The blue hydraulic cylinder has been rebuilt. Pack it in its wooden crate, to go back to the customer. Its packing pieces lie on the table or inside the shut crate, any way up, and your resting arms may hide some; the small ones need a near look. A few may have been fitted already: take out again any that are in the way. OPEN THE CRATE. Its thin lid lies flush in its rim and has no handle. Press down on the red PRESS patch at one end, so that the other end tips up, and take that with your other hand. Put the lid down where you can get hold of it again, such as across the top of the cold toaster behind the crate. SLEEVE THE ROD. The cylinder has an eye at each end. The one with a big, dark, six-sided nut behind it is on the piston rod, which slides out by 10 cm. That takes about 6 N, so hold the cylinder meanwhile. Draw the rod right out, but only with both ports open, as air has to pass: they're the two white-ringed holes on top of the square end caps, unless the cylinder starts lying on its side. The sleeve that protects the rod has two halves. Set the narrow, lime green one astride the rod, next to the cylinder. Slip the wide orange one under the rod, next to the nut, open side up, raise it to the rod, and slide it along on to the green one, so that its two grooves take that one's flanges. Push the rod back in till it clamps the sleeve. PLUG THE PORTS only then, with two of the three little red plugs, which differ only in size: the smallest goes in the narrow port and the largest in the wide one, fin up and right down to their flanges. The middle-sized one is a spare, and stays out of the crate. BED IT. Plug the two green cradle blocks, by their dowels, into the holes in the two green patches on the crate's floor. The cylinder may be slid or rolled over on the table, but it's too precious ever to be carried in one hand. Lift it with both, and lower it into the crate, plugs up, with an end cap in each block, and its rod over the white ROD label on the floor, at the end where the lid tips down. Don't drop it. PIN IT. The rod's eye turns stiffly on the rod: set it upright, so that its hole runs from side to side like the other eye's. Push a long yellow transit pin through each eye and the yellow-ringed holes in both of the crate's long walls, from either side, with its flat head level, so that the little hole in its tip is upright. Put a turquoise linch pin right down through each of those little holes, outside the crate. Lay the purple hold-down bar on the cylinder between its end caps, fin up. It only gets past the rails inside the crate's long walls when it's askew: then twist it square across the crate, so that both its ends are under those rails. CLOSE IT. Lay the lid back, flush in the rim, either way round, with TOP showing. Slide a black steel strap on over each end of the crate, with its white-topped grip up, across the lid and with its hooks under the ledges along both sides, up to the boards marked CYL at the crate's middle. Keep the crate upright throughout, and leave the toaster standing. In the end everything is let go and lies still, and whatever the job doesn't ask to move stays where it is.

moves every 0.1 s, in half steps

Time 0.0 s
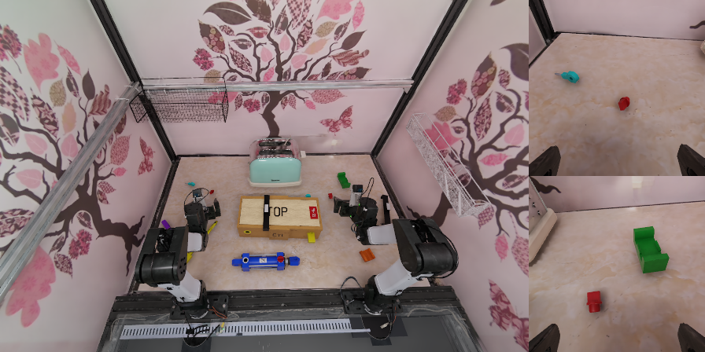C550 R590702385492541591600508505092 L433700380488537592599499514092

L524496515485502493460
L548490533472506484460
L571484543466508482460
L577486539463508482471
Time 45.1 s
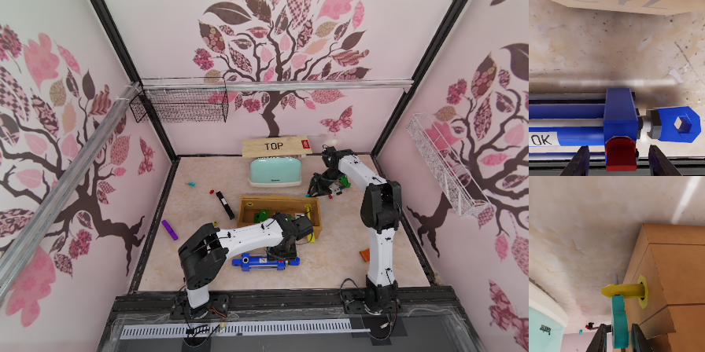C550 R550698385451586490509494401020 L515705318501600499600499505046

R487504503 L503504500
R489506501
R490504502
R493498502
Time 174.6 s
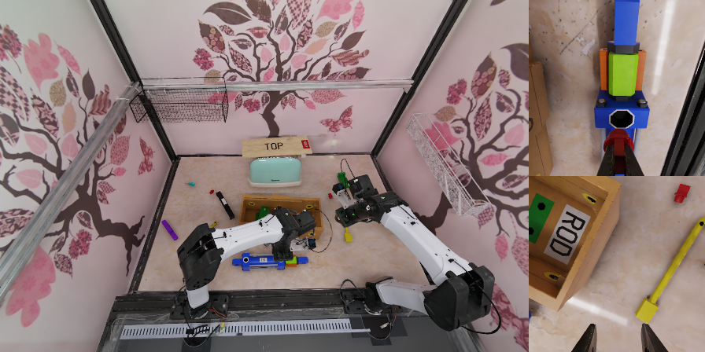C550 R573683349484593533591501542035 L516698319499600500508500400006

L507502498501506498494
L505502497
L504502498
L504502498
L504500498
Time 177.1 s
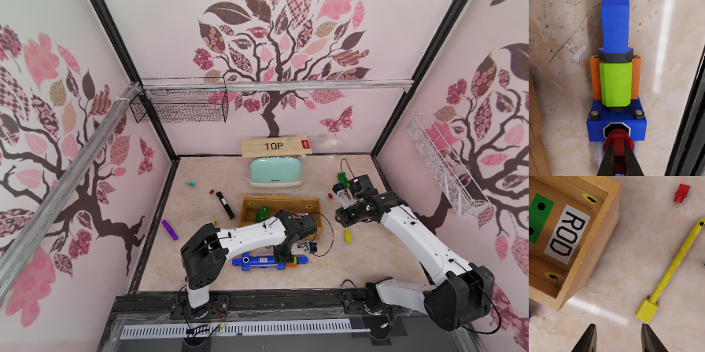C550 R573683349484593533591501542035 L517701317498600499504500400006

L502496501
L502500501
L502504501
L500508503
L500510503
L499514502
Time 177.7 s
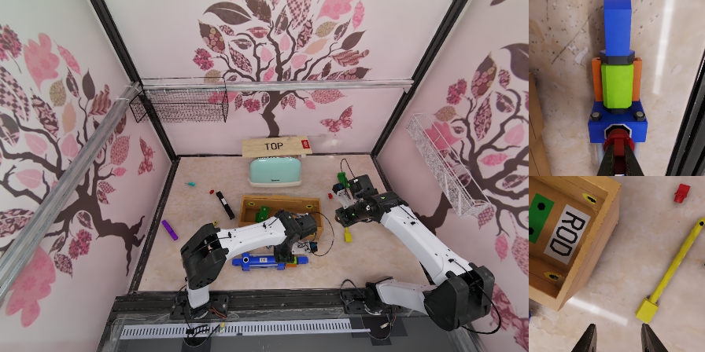C550 R573683349484593533591501542035 L517701318499600500504500400006

L497518500500500503494
L496524499
L494530498
L493528496
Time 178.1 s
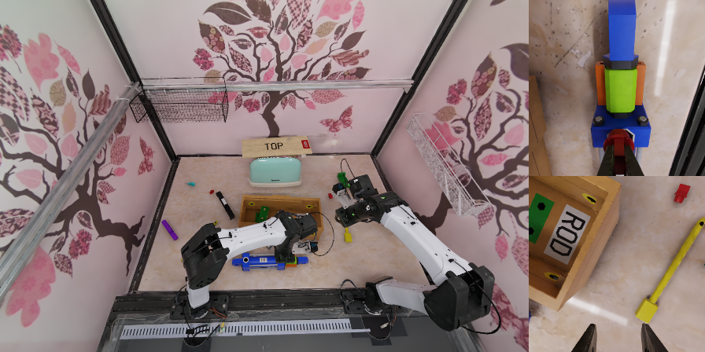C550 R573683349484593533591501542035 L518702318499600501505501400006

L493524496
L493522496
L493522496
L493522496
L493522496
L493522496
L491522495
L491522495498502506494
L491522495498502506494
L491522495498502506494
L490522494498502506494
L490522494498502506494
L493512496499500504494
L496504499499500502494
L498498499
L502492501
L500484500
L497476500
L494470498499500504494
L493464496
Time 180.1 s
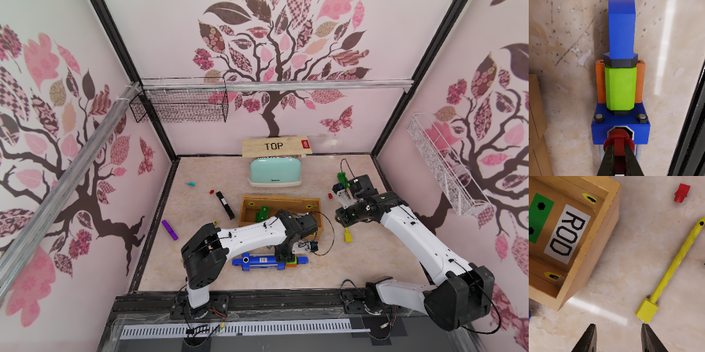C550 R573683349484593533591501542035 L518700318499600501505501400006

L494470498
L493478496
L493484496
L497484497
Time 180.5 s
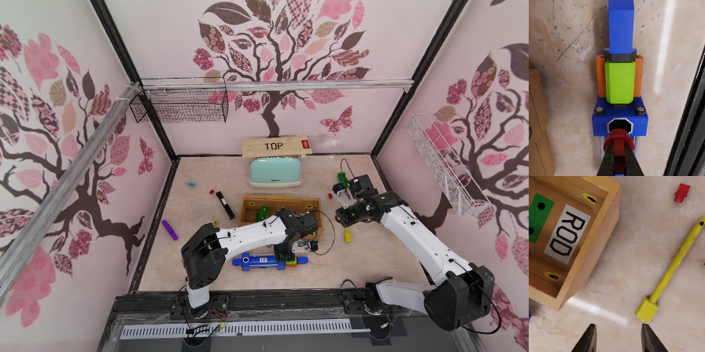C550 R573683349484593533591501542035 L517699318497600500505501400006

L498484499
L498484499
L498486499
L498492499
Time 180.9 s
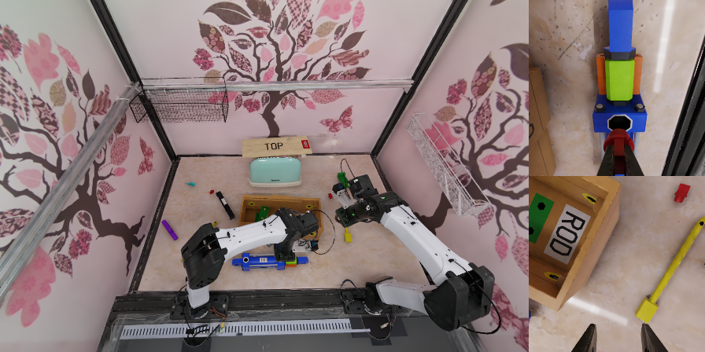C550 R573683349484593533591501542035 L517698318497600500505500400006

L498494499
L500496500
L500496500
L502496501
L503496500
L503496500
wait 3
L500504500
L500510500
L500512500500500500494
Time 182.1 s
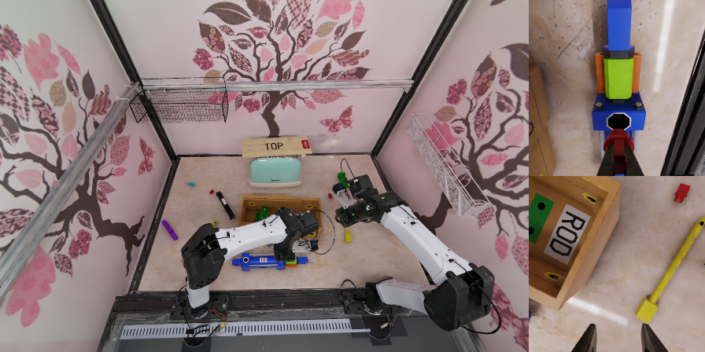C550 R573683349484593533591501542035 L517698318497600500505500400006

L500516500
L498522499500500503494
L497524497
L496524499
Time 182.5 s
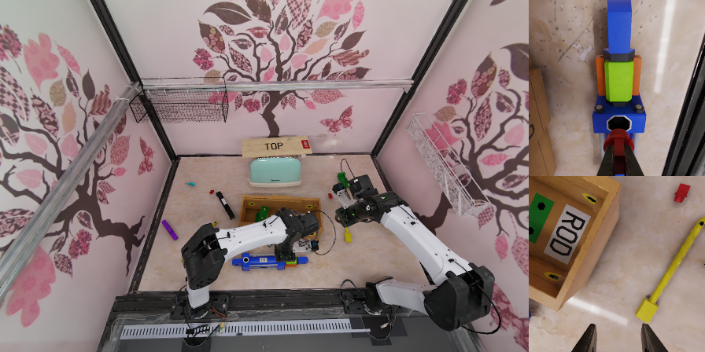C550 R573683349484593533591501542035 L518698318497600501504501400006

L496522499
L496520499
L496520499
L496520499
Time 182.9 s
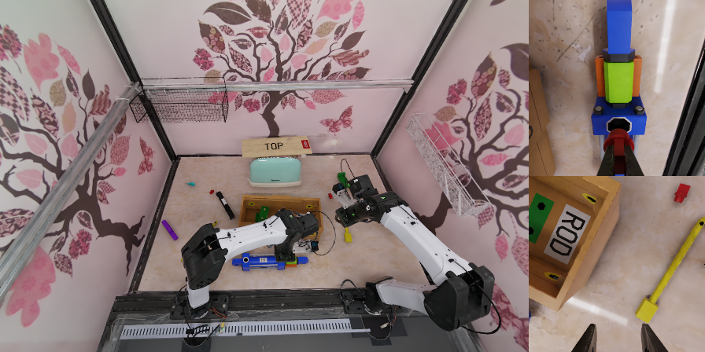C550 R573683349484593533591501542035 L517699318497600501505501400006

L496516499
L497512500
L499508502
L500506500
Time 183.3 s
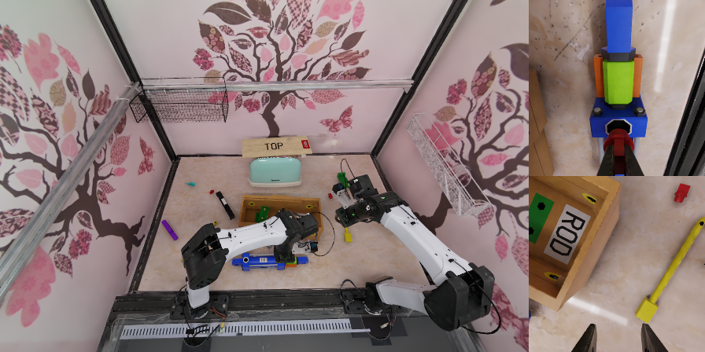C550 R573683349484593533591501542035 L517700318496600501505501400006

L500506500
hold
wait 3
L498502499
L498506499
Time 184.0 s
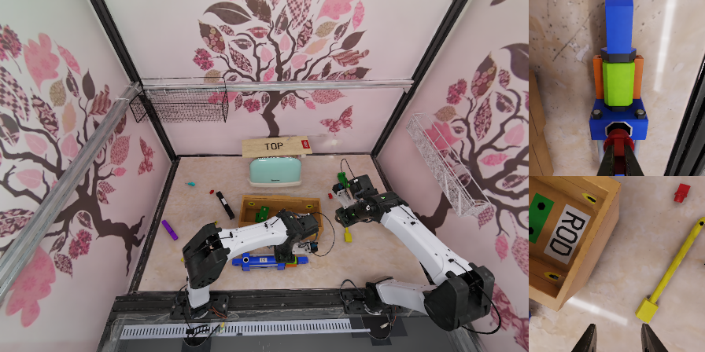C550 R573683349484593533591501542035 L517701318496600501505501400006

L498508499
L500510500
L502510501
L502510501
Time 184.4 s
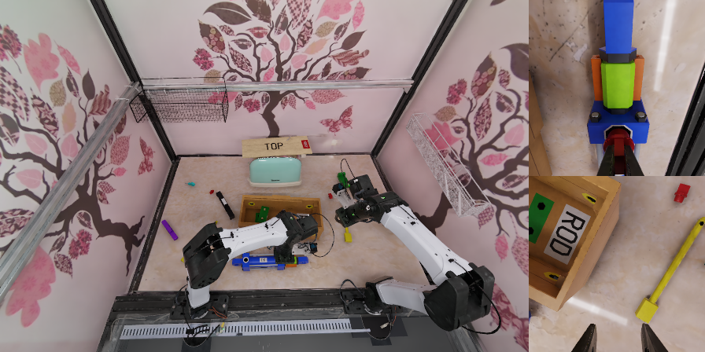C550 R573683349484593533591501542035 L517702318496600500505501400006

L500508500
hold
hold
hold
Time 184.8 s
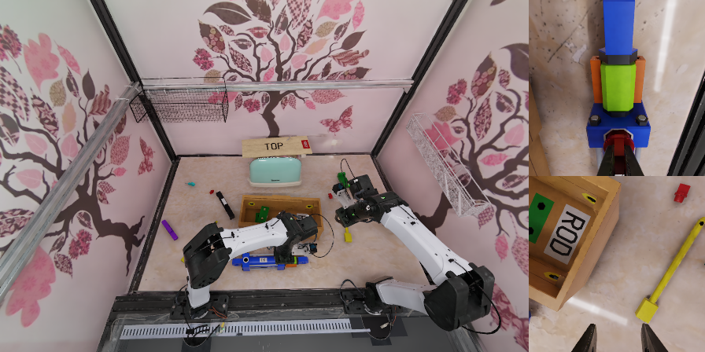C550 R573683349484593533591501542035 L517703318496600500505501400006

L500502500
L500506500
L502510501
L502512501
L502508501
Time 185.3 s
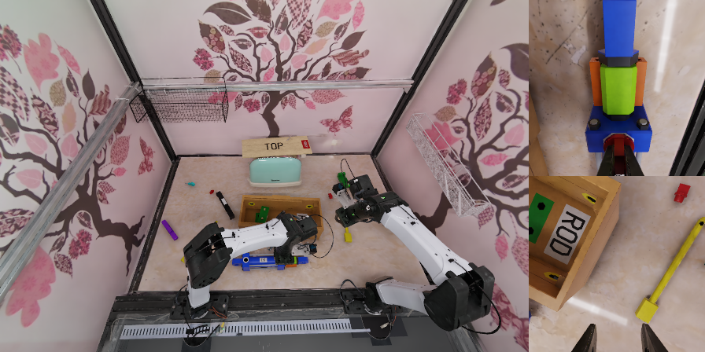C550 R573683349484593533591501542035 L517704318496600500505501400006

L502506501
hold
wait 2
L500500500499500502520
L500500500499500502520
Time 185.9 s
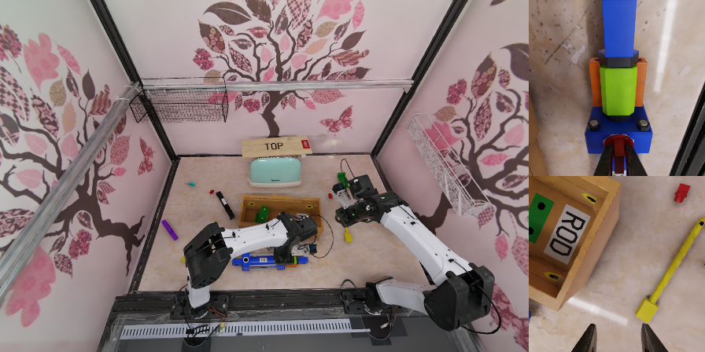C550 R573683349484593533591501542035 L517705318495600500505501400017

L496484499499500502515
L494464498
L496432502498498499500
L499404507498496496500
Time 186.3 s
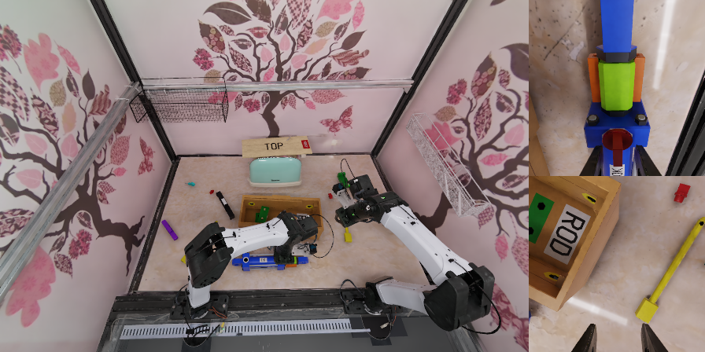C550 R573683349484593533591501542035 L517702318494600500505500400025

L502388541497484485500
L492388572498472477500
L479406584496466476500
L477422577498468475500
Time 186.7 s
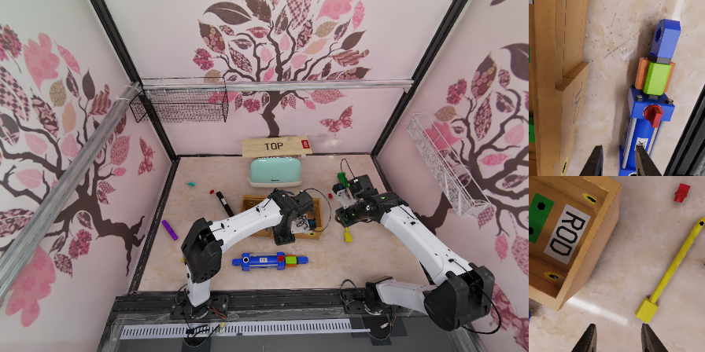C550 R573683349484593533591501542035 L517688331504600502520501402025

L481436560498474477500
L483448561501476474500
L482454568503474471500
L482462571504474470500
